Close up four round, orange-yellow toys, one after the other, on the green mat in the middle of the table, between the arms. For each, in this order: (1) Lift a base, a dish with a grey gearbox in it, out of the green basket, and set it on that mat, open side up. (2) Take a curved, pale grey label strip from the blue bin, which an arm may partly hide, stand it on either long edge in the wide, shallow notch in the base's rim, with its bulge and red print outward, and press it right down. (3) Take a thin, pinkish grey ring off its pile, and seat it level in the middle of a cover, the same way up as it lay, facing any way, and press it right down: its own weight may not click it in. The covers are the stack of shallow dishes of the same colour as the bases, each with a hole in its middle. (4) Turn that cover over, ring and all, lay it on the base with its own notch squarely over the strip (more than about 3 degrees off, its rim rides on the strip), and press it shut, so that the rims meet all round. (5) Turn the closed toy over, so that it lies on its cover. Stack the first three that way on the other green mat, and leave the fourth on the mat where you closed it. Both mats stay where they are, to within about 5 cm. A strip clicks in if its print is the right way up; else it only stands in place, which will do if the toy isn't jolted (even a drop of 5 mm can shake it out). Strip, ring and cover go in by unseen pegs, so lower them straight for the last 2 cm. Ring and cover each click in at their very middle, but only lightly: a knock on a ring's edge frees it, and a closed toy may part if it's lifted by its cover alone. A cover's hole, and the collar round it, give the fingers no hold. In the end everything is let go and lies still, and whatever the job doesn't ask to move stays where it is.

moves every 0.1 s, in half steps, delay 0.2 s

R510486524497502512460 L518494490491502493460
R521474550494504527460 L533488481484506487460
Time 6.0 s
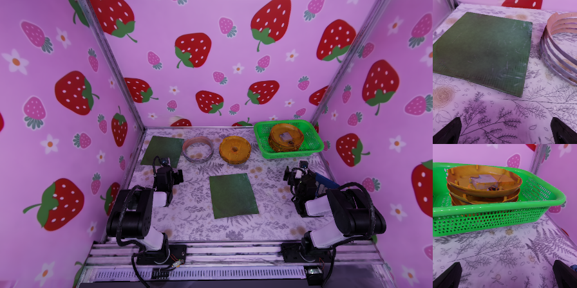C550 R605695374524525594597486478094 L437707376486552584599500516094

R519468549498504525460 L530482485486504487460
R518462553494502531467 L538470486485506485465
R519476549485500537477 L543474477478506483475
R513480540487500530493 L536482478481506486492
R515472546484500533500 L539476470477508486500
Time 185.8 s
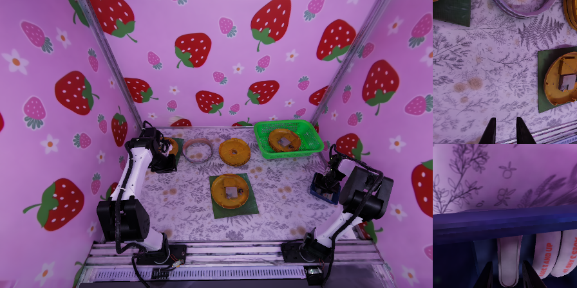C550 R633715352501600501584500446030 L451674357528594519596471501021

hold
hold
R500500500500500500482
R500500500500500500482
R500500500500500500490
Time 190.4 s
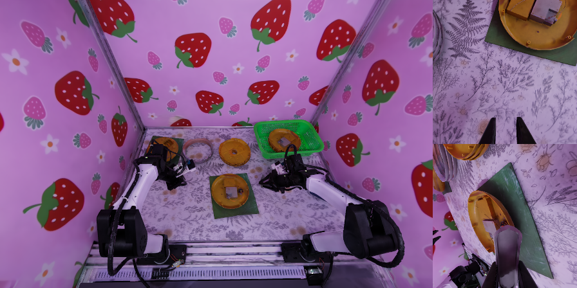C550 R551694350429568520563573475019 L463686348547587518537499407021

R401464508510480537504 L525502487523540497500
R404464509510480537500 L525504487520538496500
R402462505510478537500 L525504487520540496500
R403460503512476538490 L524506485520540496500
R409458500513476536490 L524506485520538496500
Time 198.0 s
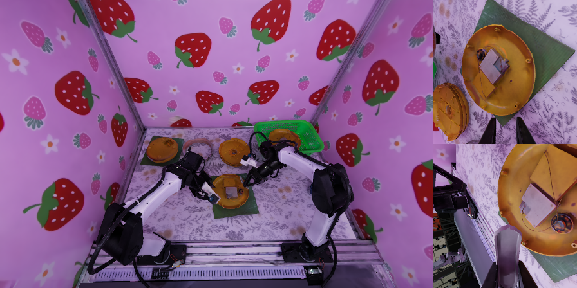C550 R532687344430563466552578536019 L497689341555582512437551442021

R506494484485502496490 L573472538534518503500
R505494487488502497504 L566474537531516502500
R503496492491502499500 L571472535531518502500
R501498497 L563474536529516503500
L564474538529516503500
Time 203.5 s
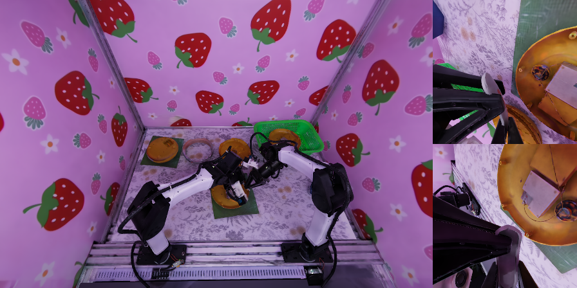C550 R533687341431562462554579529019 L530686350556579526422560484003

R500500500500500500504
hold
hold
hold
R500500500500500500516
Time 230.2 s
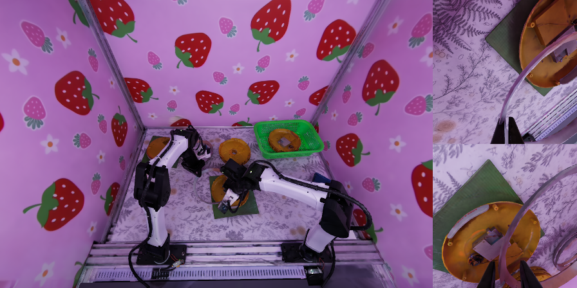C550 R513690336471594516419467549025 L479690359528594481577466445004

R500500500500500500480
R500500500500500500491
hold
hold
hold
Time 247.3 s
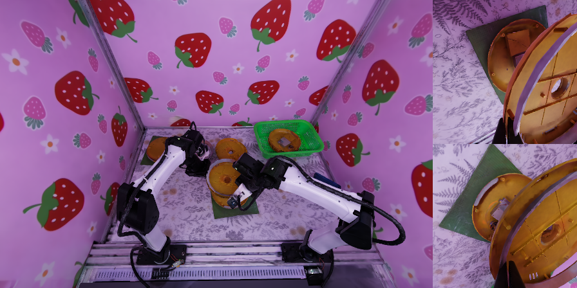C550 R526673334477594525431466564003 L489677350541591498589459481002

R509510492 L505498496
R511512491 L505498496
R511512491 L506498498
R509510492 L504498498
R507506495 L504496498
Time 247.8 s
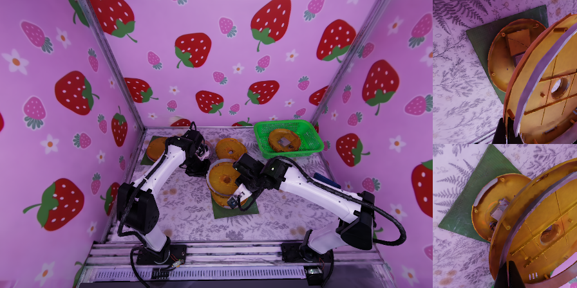C550 R526674334477594525431466564003 L489677350541591498589459481002

hold
L503496501
R500496500
hold
hold
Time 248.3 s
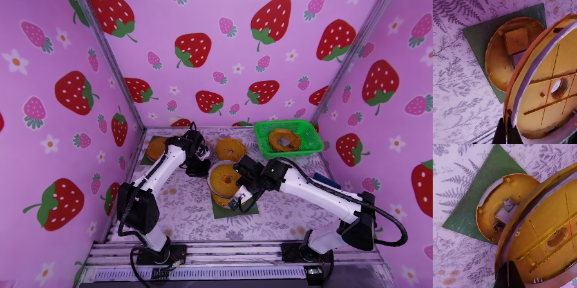C550 R527675333478594524431467564003 L490677349543590497589458481002

hold
hold
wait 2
R500500500
R500500500502500499507
R500500500501500497507
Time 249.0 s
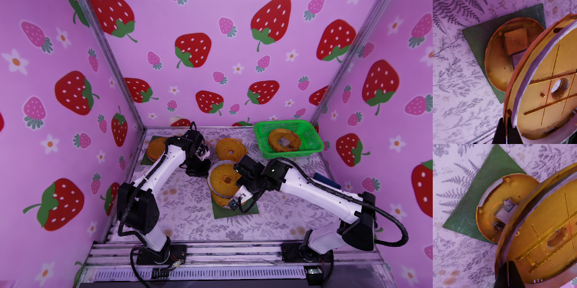C550 R527675333478594525431467564003 L490677350543590497588458480002

R500502500499500498505
R498502496 L497502503
R498502496 L496504506
R498502496 L496504506
R503492492 L496504506
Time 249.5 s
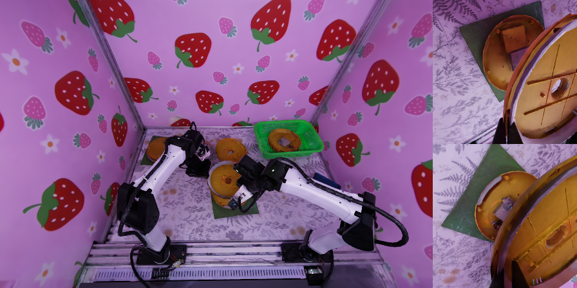C550 R528675333479594526432467565008 L490676349544590496588457480002

R508482488 L496504506
R511472484 L497504503
R514466483 L497504503
R513472486 L497502503
R509478492 L498502501
R515480496511496515500
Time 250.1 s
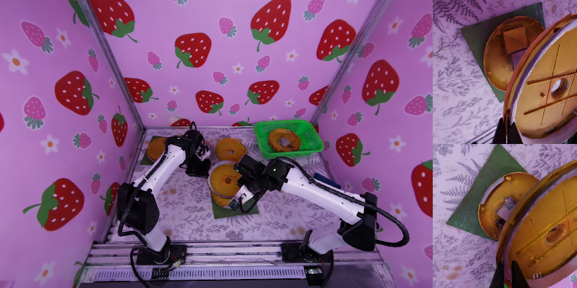C550 R529672332480595525431468565008 L490676349543590497588457480002

R519478498521490528500
R525480502527482538500
R519478509529478542500
R507484521530472544500
R498490520530468544500
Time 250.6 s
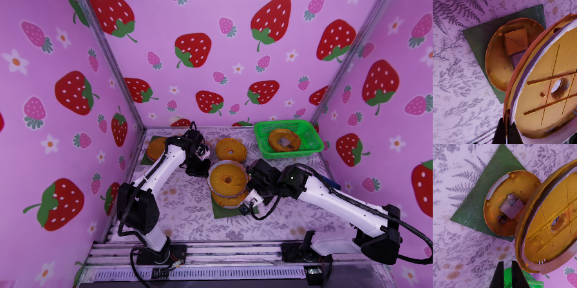C550 R535670329470590531432457560008 L490677350542591498589458480002

R489494524529464546534
R481490526528462549534
R474488531527462552518
R470488531527460554500
R474482526530460555500
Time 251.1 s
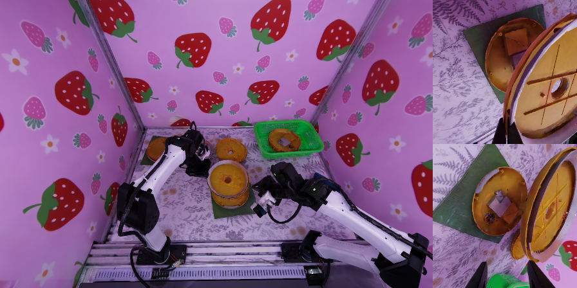C550 R541673332447577536438436546041 L490677350542591498589458480002

R479476522535458555500
R482466523538460553500
R482460523540462552500
R473458529537466551500
R469462535532470549500
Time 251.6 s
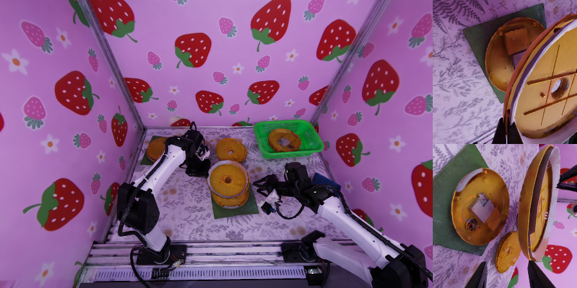C550 R542677338424556534453417531042 L490677350542591497589458480002

R469466535529472548500
R475464533527474547500
R484466524526474545500
R491468515526472541500
R498474501527472536500
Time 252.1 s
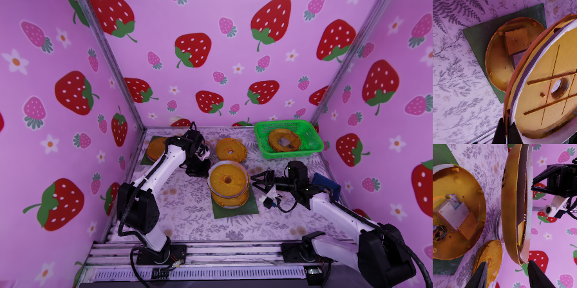C550 R539677346409531528473405518042 L490677350542591497589458480002

R504478489527472532500
R504476485524476525500
R505478482521480519500
R507482480520482515500
R509494476516482513500
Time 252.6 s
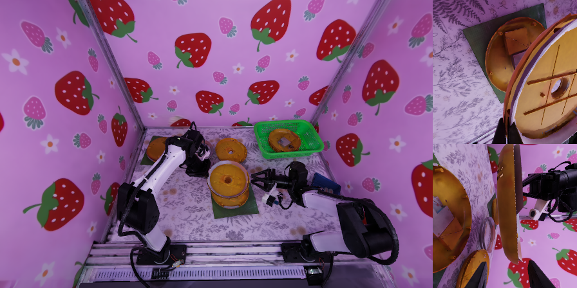C550 R539677348403513519489401509042 L490677350542591497589458480002

R512500477514484512500
R511498480513486510500
R508496483509490507500
R504492485509492505500
R503494488506496504500
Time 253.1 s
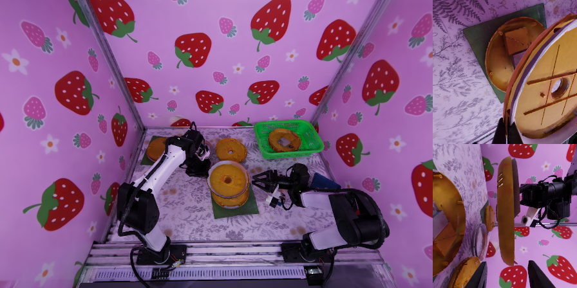C550 R540677346401505512495400503042 L490677349542591497589458481002

R504498489
R505502491
R504502494
R504502498
hold
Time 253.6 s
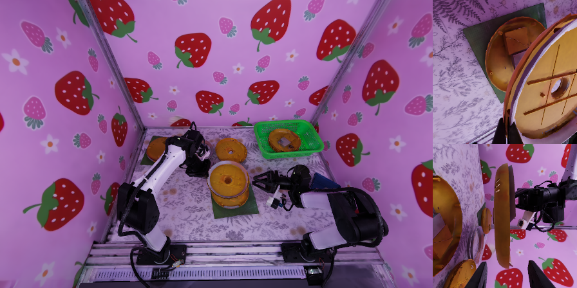C550 R540676345401503510497400500042 L490677349542591497589458481002

hold
hold
hold
R489506500498500496500
R478510501498500494500
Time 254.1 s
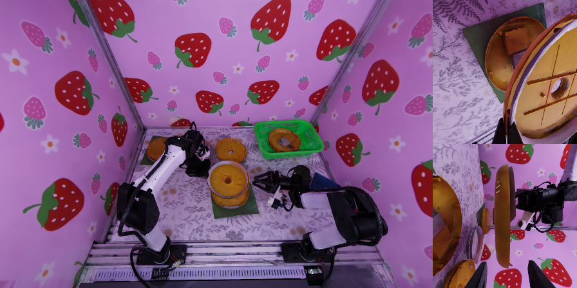C550 R541675344400503510497400499042 L490677349542591497589458481002

R467510505499502494500
R462504508
R468498516503504497500
R474496520504506498500
R476496521504506498500
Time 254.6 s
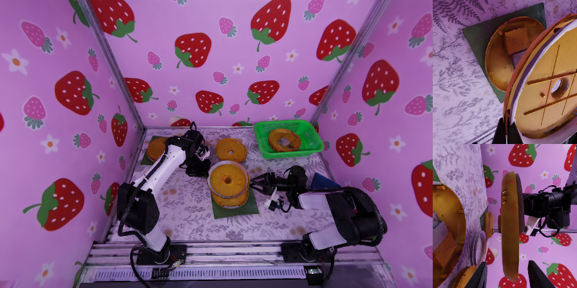C550 R537678343400505507495400502042 L490677349542591497589458481002

R475494517504504500500
R475488517506504499500
R477486518507504501500
R483486516507504501500
R485488515504504500500
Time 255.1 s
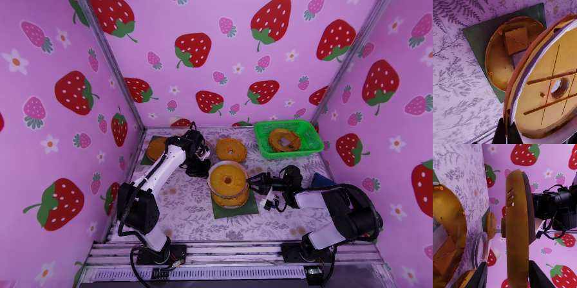C550 R533679343400506508494400503042 L490677349542591497589458481002

R486488513504504500500
R486486513506504499500
R488486512504504500500
R490486513
R492486512
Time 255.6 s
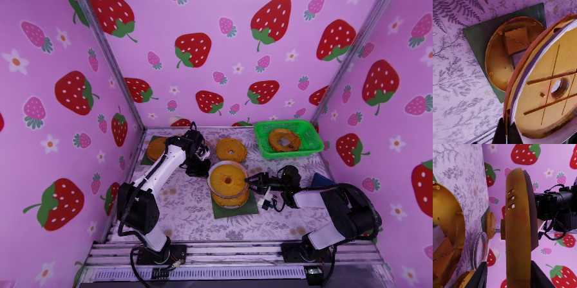C550 R531679344401506509494400502042 L490677349542591497589458481002

R494486511
R494486511
R495490509
R495494504
hold
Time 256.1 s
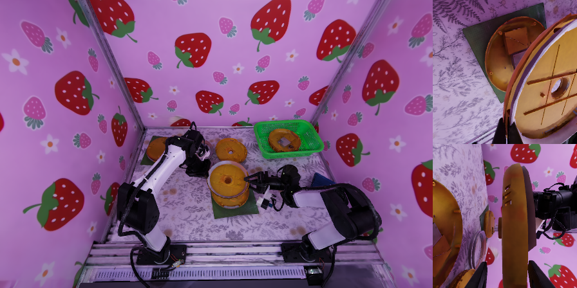C550 R530678345401506510494400501042 L490677349542591497589458481002

hold
hold
hold
hold
hold
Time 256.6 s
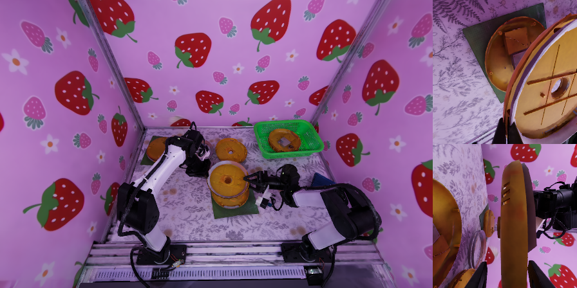C550 R530678345401506510494400501042 L490677349542591497589458481002

hold
R502498499503498501460
R502498499503498501460
R500498500503500501480
R501500502500500500483
R501500502500500500483
R501500502500500500483
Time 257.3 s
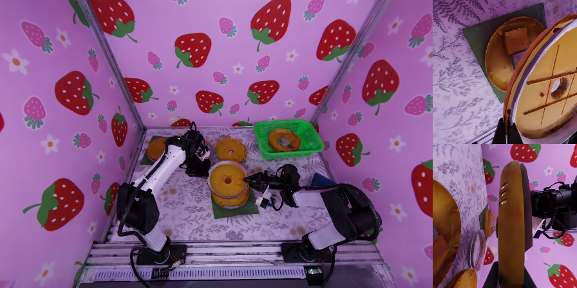C550 R530678345401506510494400501017 L490677349542591497589458481002

R501500502
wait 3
L496500502500500500514
L494498501500500500507
L494498501
L496498502
R498502496 L496500502
L496500502
L488490503
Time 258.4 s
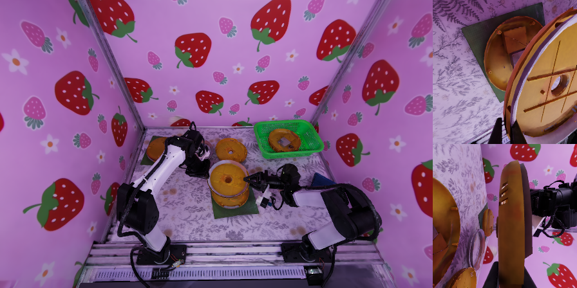C550 R530677346401506511494400500017 L490676349543590497588457481008

L482478503
L466464506
L450454511
L437460510505508502540
L433470505505516502540
R502502499481502502490 L449486502511530500524
